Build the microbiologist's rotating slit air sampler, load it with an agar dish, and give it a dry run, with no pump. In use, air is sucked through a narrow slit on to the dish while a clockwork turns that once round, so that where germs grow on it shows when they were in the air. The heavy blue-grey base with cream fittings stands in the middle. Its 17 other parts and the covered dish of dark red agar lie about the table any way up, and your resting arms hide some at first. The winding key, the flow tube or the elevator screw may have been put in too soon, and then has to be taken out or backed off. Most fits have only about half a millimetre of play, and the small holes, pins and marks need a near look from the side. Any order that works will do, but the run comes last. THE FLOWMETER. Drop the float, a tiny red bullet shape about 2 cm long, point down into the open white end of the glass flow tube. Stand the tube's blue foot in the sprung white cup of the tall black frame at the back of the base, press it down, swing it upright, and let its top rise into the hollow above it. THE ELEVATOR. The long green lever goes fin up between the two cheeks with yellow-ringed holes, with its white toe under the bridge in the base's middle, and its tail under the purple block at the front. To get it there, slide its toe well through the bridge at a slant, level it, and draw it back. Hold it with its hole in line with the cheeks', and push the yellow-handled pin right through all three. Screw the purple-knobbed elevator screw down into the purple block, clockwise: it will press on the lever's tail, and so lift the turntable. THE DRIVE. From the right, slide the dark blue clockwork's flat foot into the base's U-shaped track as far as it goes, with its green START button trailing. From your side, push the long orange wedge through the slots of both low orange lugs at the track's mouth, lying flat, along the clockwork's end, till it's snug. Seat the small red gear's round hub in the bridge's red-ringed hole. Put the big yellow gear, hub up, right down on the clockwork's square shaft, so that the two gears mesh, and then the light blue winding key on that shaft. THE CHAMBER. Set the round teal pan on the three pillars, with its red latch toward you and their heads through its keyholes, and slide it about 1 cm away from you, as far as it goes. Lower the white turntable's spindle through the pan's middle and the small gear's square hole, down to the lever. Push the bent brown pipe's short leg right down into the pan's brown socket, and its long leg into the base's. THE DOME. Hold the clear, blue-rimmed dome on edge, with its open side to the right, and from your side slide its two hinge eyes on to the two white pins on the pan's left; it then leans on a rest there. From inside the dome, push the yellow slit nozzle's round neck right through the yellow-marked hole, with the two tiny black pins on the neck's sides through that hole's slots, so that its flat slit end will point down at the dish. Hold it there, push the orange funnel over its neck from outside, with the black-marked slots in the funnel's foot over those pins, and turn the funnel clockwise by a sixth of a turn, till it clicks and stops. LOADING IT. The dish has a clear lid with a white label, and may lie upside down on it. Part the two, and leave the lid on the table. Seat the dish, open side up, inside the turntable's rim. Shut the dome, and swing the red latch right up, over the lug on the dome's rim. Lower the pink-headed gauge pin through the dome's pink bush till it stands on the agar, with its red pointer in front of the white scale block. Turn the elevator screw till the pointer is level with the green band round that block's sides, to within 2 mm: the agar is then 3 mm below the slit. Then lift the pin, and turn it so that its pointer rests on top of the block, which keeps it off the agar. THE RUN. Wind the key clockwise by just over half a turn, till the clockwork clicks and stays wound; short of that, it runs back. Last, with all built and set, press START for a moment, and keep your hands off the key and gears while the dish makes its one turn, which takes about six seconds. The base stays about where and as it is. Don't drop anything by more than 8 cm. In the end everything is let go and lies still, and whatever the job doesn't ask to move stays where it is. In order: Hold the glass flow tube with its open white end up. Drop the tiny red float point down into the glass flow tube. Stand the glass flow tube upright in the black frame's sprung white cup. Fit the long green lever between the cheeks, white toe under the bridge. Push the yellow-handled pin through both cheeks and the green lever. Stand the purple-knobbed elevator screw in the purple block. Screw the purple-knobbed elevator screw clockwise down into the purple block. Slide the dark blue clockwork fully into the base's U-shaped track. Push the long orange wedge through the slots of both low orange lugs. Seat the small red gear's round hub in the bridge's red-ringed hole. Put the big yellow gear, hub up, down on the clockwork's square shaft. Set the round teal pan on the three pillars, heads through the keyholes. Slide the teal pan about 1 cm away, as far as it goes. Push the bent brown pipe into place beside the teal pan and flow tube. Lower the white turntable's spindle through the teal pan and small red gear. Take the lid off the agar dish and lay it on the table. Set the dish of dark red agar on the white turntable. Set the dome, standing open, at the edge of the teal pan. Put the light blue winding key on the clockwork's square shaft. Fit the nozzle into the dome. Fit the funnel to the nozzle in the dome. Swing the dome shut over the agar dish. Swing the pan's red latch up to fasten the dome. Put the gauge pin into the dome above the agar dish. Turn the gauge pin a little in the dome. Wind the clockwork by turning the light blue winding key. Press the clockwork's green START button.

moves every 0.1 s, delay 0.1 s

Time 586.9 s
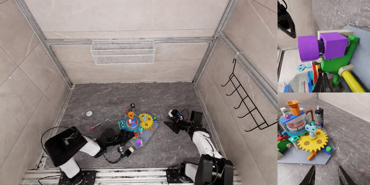C550 R544690346427542554559499581040 L493708329588532537471595487000

L502496496487501496500
L502496493485501496500
L503494492484502496500
L503493492484502495500
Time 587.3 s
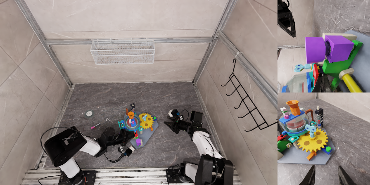C550 R544690346427542554559499581040 L494708329588533534474594477000

L503491491484503494500
L504490491484504493500
L504487490484504493500
L504486491484504493500
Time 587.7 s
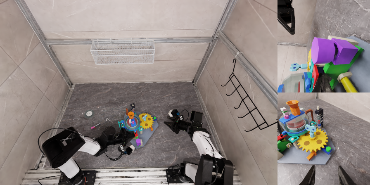C550 R544690346427542554559499581040 L495707328589534531478590463000

L503484491484504493500
L502483494485503493500
L501483497485503493500
L500483499485502493500
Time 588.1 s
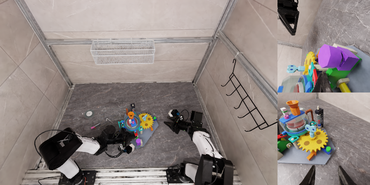C550 R544690346427542554559499581040 L496705326591534524481584450000

L499483500485502493500
L499482501485502493500
L499481502486501493500
L498481503486501493500
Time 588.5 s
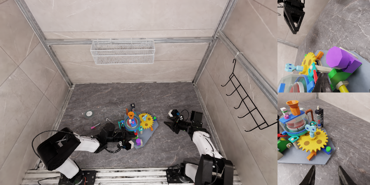C550 R544690346427542554559499581040 L496704326592533518485576437000

L498480504486501492500
L498479506487501492500
L498481505491501493500
L499482504496501495500
